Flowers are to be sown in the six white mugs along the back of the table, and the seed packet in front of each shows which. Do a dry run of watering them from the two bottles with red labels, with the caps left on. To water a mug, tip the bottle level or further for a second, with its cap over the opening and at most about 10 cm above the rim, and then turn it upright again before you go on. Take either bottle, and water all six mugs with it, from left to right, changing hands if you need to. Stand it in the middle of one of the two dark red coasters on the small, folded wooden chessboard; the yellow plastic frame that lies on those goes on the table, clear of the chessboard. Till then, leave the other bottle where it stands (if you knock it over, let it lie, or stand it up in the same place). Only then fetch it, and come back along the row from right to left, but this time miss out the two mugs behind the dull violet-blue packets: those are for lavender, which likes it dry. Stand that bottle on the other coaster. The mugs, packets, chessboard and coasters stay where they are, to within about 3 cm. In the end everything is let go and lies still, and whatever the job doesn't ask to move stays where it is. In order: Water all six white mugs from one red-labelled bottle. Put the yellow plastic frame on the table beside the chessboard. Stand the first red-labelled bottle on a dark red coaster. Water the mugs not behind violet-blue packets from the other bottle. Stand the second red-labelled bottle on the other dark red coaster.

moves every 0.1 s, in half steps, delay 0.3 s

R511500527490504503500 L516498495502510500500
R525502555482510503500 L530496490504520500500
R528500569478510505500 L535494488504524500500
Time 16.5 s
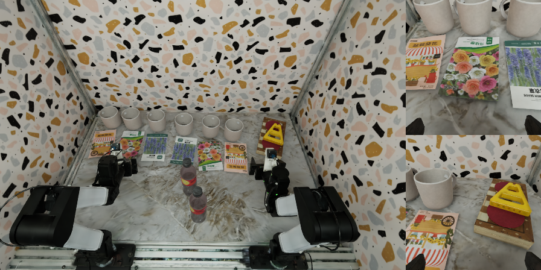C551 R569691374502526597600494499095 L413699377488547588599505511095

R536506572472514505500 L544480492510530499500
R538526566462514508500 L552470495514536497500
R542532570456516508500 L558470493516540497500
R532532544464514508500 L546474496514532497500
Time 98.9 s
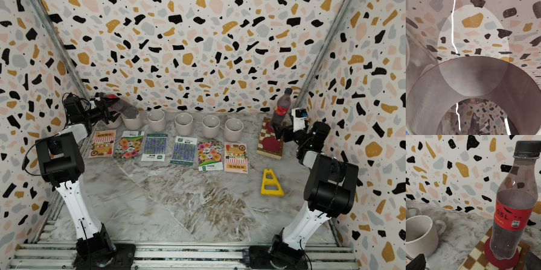C551 R591668408468519593595501532094 L408668430571511570490404525060

L496494506494492492490
L496494506496494496490
L496494506
L498492504
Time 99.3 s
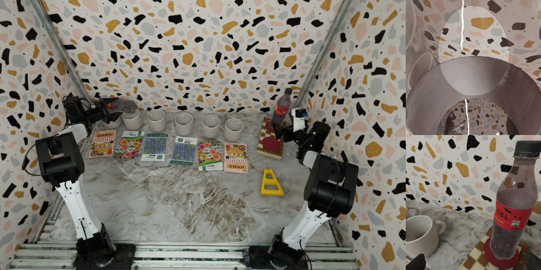C551 R591668408468519593595501532094 L408668430570511570479409535060

L498492502
L498492502
L500492500
L500492500
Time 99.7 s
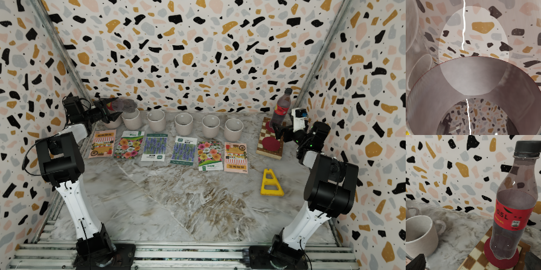C551 R591668408468519593595501532094 L407668431569512572477410537060

L500494500532504532490
L500494500562510565490
L502494500587514589490
L500494498600516605490
L502498498606516611490
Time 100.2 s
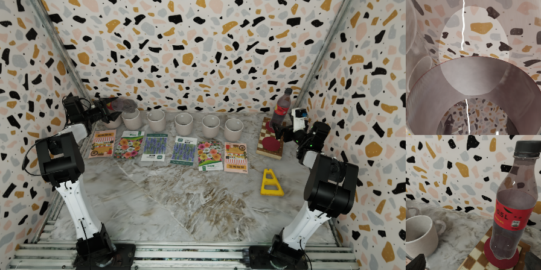C551 R591668408468519593595501532094 L407668431568512572487405528060

L502498498610516614490
L502498498610518616490
L500498498612518618490
L517498479595518597490
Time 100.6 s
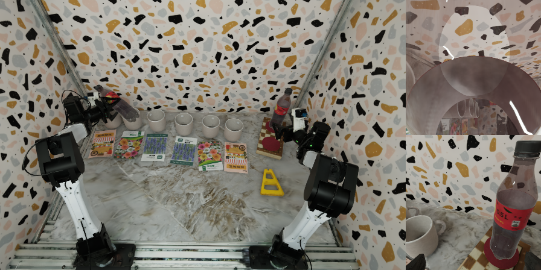C551 R591668408468519593595501532094 L407667432568512572535408482060

L534500460574520576490
L547500441559522557490
L560488431553526549490
R470494498500490500500 L568474430552528545490
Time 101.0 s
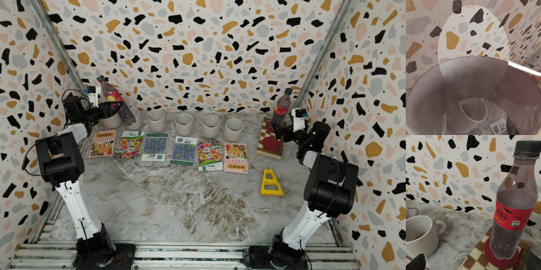C551 R591668408468519593595501532094 L407668431569512572567451444060

R440488495500478500500 L572468428552530541490
R442488495500478500500 L557472443542524532490
R419480492502468498500 L568482452531526522490
R409470491504464498500 L578488460523528515490
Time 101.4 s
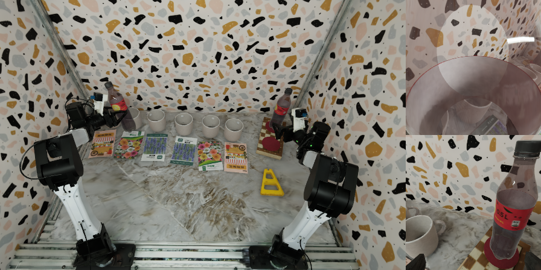C551 R591669408468520593595502533094 L412669424572514569569474433060

R407462489504462498500 L588494459517528511490
R403456487506460498500 L600494459512530507490
R405454483506460498500 L602490461510530503490
R403454481508460500500 L604488462506530502490
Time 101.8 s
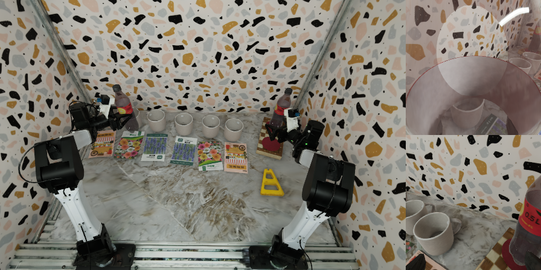C551 R581670408457521588590503544094 L420668419577513563564492424060

R425458482508468500500 L578490466504524500490
R425458480508468500500 L578492464504524500490
R423458478508468500500 L580492464502526500490
R409454479508464500500 L594494461502528500490
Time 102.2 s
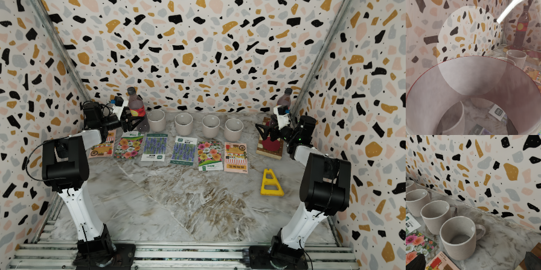C551 R567667407441521578580504560094 L437668417584513552553496415060

R425458480508468500500 L580494464502526500490
R427458478508468500500 L580494466500526500490
R425462476506468500500 L578496468500524500490
R412464473504464500500 L590496467500526498490
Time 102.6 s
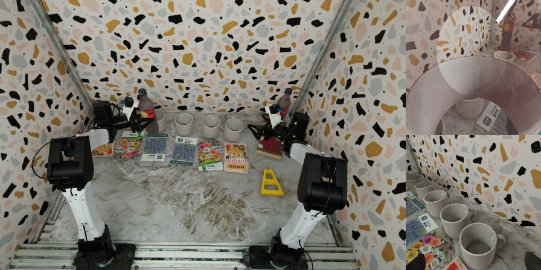C551 R556664406431520570572503570094 L449668414589512544544498410060

R425468476504468500500 L575500470498524498490
R427470476504468502500 L577504470498524498490
R427476474502468502500 L575508472496524498490
R414478473502464502500 L586516469494526500490
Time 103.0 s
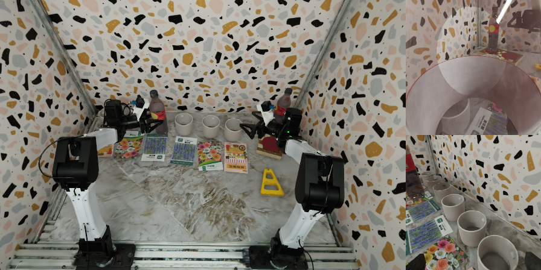C551 R546661405423519560562502579094 L461666411593512535535499406060

R429484476500468502500 L575520472492524500490
R429490476500468502500 L576524468492524500490
R427494474498468502500 L574526468492524500490
R418492472498464502500 L580526468492524500490
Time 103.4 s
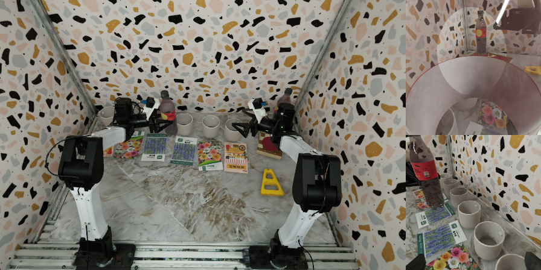C551 R536656402415518550551500586094 L472664408596511526526501403060

R430492474498468502500 L571524470492522500490
R441492475498472504500 L563524471492520500490
R451496477498476504500 L551522473492518500490
R451496479498476502500 L547522475492516500490
